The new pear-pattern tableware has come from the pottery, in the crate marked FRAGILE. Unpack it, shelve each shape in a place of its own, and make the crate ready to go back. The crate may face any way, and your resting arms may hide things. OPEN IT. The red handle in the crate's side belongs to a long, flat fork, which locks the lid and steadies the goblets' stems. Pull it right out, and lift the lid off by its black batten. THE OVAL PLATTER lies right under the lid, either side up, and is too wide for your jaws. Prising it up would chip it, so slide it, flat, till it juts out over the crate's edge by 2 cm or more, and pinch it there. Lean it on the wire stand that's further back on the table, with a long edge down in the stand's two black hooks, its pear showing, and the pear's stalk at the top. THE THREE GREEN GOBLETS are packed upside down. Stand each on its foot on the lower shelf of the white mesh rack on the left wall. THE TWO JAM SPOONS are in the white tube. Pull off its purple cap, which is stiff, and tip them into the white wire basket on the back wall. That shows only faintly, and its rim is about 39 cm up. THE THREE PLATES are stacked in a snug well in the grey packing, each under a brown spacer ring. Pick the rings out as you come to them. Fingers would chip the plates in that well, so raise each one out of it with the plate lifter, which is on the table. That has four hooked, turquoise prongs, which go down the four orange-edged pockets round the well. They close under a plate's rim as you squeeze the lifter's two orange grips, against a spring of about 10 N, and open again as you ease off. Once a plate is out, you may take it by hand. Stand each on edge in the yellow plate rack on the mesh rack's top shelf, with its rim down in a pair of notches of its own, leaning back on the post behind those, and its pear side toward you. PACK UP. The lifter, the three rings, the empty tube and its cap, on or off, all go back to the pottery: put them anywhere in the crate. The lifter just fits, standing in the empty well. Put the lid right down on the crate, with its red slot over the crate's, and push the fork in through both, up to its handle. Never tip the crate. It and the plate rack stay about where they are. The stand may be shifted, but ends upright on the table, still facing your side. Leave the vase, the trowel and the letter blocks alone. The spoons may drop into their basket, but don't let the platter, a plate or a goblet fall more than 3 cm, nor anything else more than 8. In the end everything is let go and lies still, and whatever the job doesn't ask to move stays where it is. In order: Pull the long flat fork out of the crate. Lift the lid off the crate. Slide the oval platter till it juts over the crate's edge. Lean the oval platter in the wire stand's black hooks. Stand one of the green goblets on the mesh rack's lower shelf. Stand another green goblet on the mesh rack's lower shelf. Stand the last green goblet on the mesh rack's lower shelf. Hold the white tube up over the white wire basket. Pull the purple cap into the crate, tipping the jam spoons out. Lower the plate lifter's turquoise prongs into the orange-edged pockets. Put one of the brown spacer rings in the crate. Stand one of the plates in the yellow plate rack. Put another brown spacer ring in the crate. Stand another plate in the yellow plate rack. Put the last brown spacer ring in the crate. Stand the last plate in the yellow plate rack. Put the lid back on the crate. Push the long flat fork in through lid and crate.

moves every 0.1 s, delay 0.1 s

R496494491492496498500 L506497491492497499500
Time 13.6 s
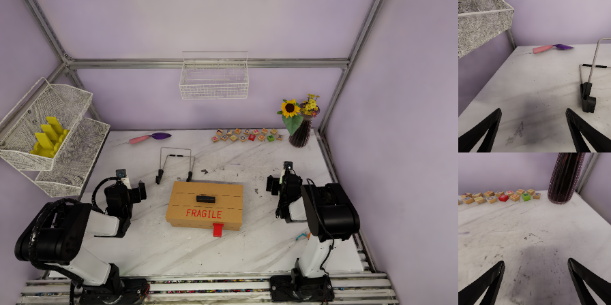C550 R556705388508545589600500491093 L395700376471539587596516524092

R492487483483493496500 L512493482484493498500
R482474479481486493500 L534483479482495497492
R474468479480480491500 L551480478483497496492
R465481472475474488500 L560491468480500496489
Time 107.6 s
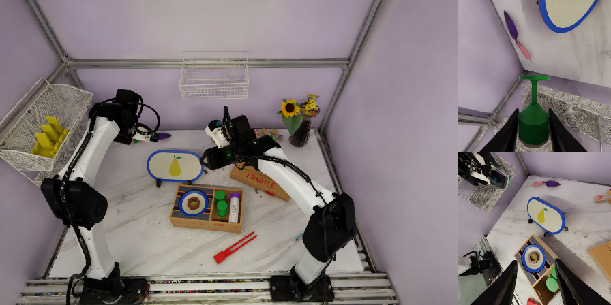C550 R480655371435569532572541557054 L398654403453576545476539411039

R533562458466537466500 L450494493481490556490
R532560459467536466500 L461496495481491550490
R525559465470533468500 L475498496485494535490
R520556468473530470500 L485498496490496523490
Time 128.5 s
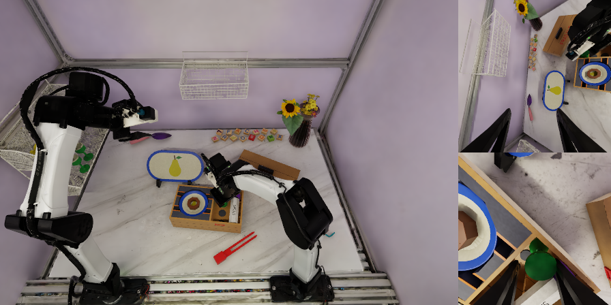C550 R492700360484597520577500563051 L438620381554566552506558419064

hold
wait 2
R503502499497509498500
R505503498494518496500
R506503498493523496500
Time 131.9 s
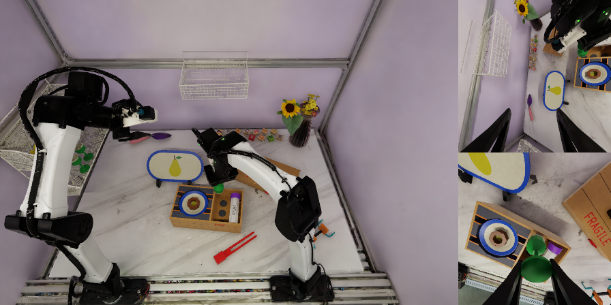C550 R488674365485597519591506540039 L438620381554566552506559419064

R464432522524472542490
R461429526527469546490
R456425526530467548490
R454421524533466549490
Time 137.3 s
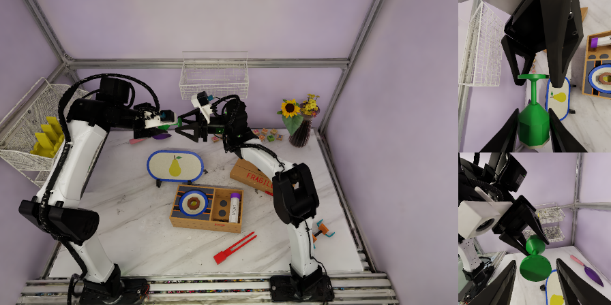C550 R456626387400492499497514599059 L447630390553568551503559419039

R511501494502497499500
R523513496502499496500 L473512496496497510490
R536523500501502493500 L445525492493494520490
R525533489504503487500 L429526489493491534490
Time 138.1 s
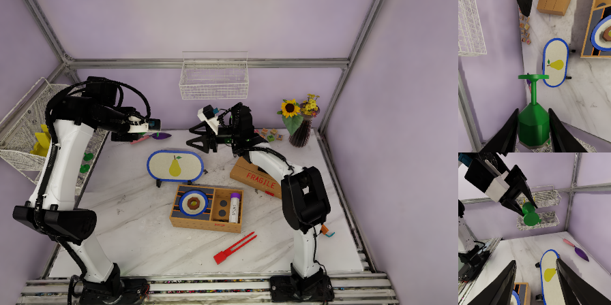C550 R463641384401510503504508600059 L426633386518582554491556418039

R506569444519492458500 L430524480490486561490
R521565444522487454495 L427519479491485562490
R529559444524483452500 L428508479494485561490
R539554444524477450500 L430502480496486561490
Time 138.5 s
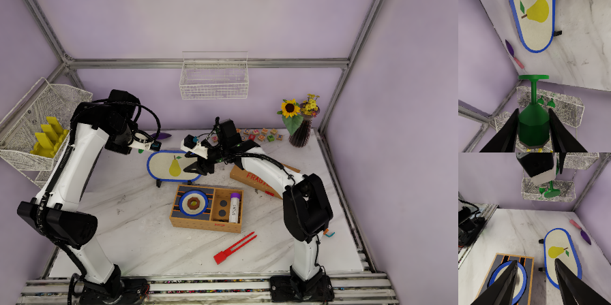C550 R461660369412547502496489599054 L410644380467584544474537411039

R544550445523473449500 L433500482497486562490
R551544451520469449500 L439510479493489557490
R555541456517467448500 L445518476488491552490
R558534463515465449495 L462508483491494537490
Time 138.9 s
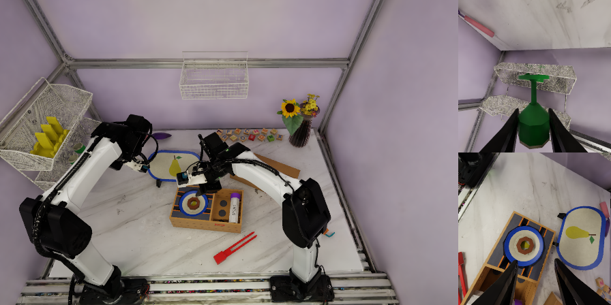C550 R469676354444583500464476590053 L394653373425559532471514405039

R559533466512463447495 L476493492496496525490
R556530472509462446500 L485481499501498516490
R553522478509461446500 L487484499500498512490
R551514483508460447500 L489488497498498510490
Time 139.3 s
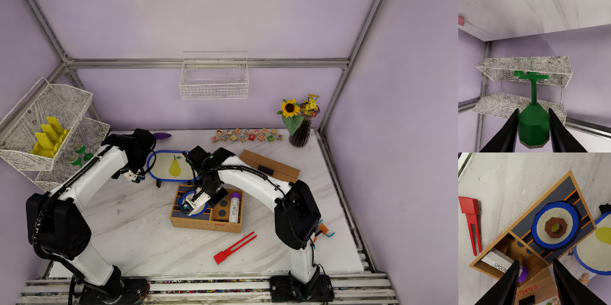C550 R480685347488599504427488567049 L389656371415545528471505404039

R550508486507460446500 L489489496497498509490
R540504488506460449500 L491491496496499508490
R530502490504461451500 L494493496496499506490
R529505493499468458500 L497496498497500504490
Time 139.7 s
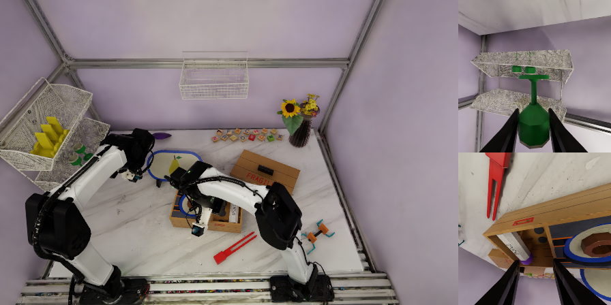C550 R488691343528594519409520536049 L387654371412540527472503404039

R532508495495476463500 L498498499
R535508498492486470500
R535507499490493476500
R531505498489497480500
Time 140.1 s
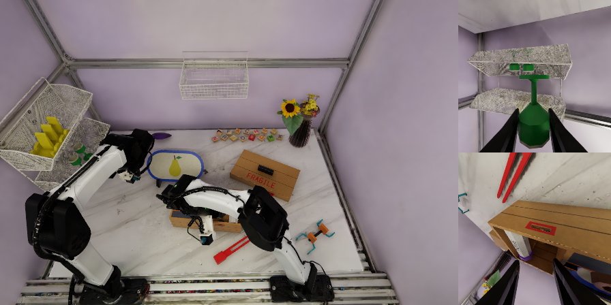C550 R491695343546584529411544516049 L386653370411538526472500404039

R528504497489499483500
R523501494490498486500
R519497492492498488500
R517494491493498489500
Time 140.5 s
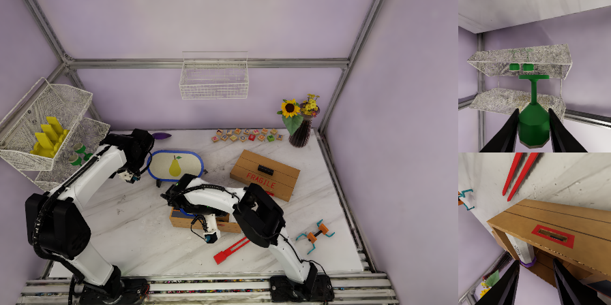C550 R494698344552581526415550514049 L386653370411538526472500404039

R517494491493498490500
R516494491493499490500
R516494491493499490500
R515495492494499491500
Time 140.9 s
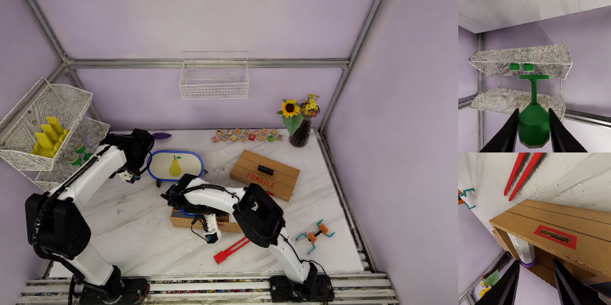C550 R495697344553581526415552513049 L386653370411538526472500404039

R513496493495499492500
R510497495497500494500
R507498496498500496500
R504499498
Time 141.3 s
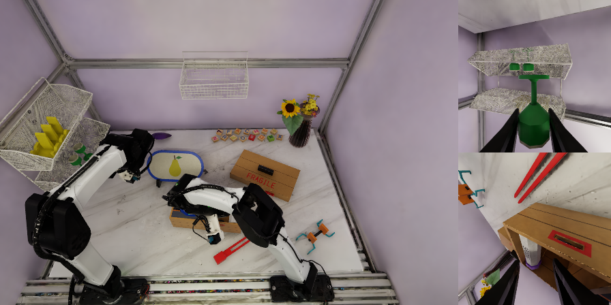C550 R498696343558578523419557510049 L386653370411538526472500404039

R502499499
hold
hold
hold
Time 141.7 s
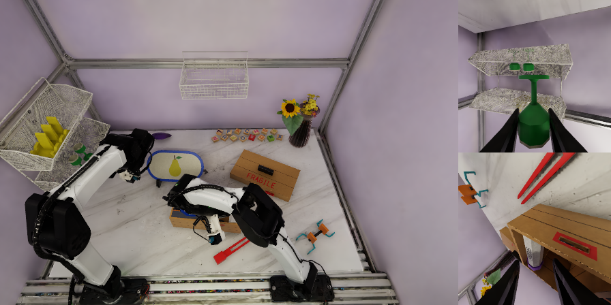C550 R498696342559578522420559509049 L386653370411538526472501404039

R502507504501500501500 L482501502501495503490
R505514508502499503500 L464500505503491506490
R507517510502499503495 L450504504502487507490
R505516511503499505495 L447509503500487508490
R503513510503499506500 L455520501496489503490
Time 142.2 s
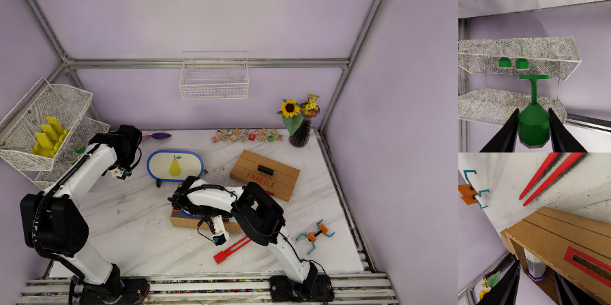C550 R502700343562576521422561509046 L374653371408536517483504402039

R504513506502499505500 L462528499495491499490
R503513503500500503492 L471531501496493492490
R502511501500500502492 L477535503498495485490
R501506501 L482537504499497480490
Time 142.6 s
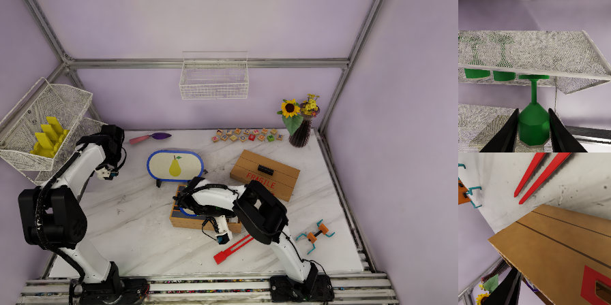C550 R504704345560576523420560510039 L360659370408538505495501400039

R502504499 L485536505500498477490
R501503499 L487531505501499479490
R501502499 L487528505502499481490
R501502499 L493528502500500486490
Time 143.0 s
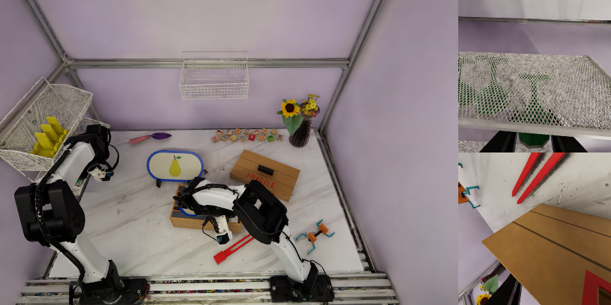C550 R505704346560576523420560510037 L353668370417555500501501400039

R501502499 L499528500498500491490
R501502499 L504518500499501495490
R501502499 L504511499499501497490
R501502499 L504507498499501498514
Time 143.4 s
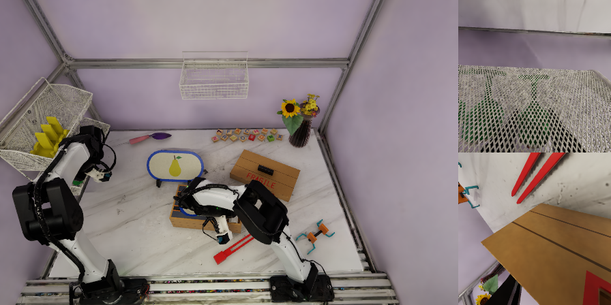C550 R505704346560577524420559510037 L351673370421562499502502400039

R501502499 L503506499499501499509
R501502499 L503506498499501499505
R501502499 L503506498
R501502499 L503506498
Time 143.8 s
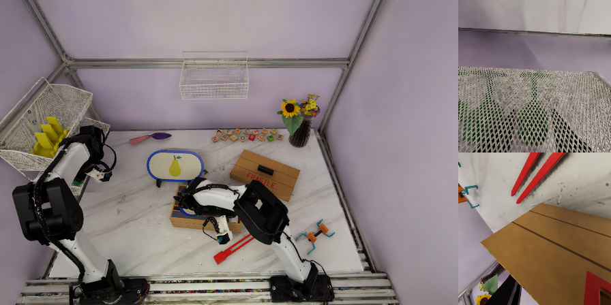C550 R505704346559577524420559510037 L351673370422562500502502400048

R501502499 L503506497
R501502499 L503505498
R501502499 L503503499
R501502499 L502500500
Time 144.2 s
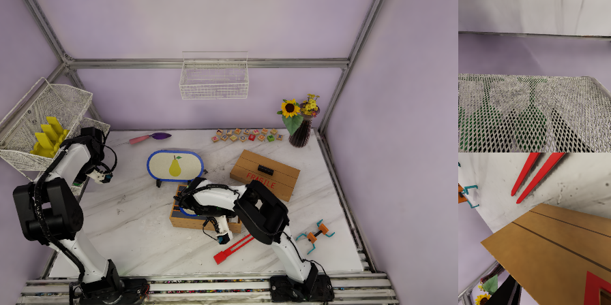C550 R505704346559577524420559510037 L351675370422562499502500400047

R501502499 L509488499499500505500
R501502499 L515476497498499510500
R501501499 L522465499499501514500
R501502499 L525456502501503515500
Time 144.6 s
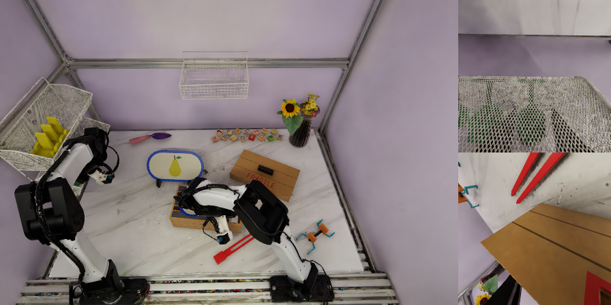C550 R505704346559577524420559510037 L354673370420560499501499400047

R501502499 L530457499502507515500
L535459494502509514500
R501501499 L541461491503512514500
L544465490503512514500
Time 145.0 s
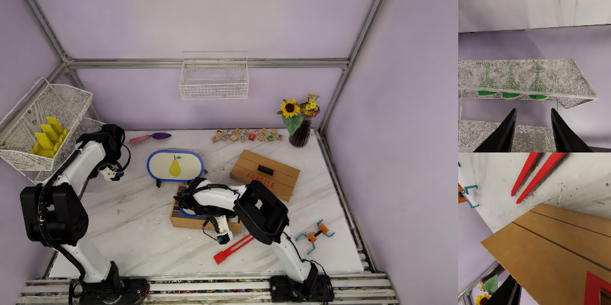C550 R505704346559577524420559510037 L366664371415551509490500401047

L550474494503514513500
L555480499503516512500
L537487498502511509500
L516489496502504507500
